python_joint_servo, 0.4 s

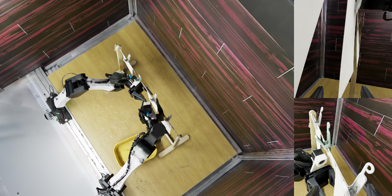R joints 14 104 125 -38 -44 -22, 429 -71 459, 49 85 -21, 87 -46 18, 58. L joints -20 126 82 77 53 -31, 457 -8 298, 19 -93 32, -98 -18 6, 46. Camera 261 -276 1675, 13 19 -97, 82 -58 0
right.servo_j([0.246, 1.814, 2.188, -0.663, -0.767, -0.393])
right.gripper.move(0.058)
left.servo_j([-0.346, 2.197, 1.431, 1.340, 0.924, -0.544])
left.gripper.move(0.046)

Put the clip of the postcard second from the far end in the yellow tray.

right.servo_j([0.258, 1.881, 2.270, -0.668, -0.743, -0.384])
right.gripper.move(0.057)
left.servo_j([-0.371, 2.253, 1.539, 1.359, 0.990, -0.612])
